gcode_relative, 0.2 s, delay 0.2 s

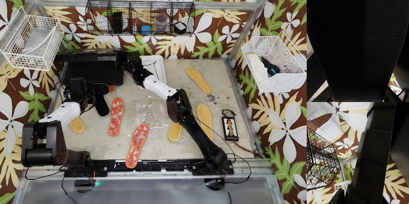R 573 196 195, 71 70 -5, -33 26 -91, 39. L 391 317 114, 78 2 -63, 63 2 78, 67. Camera -147 8 871, 52 -3 -85, -2 -100 2

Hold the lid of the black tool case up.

T1 G91 G1 X0.3 Y0.0 Z1.7 A0.2 B-0.1 C0.0 S36.3
T2 G91 G1 X0.0 Y0.0 Z0.0 A0.0 B0.0 C0.0 S64.4
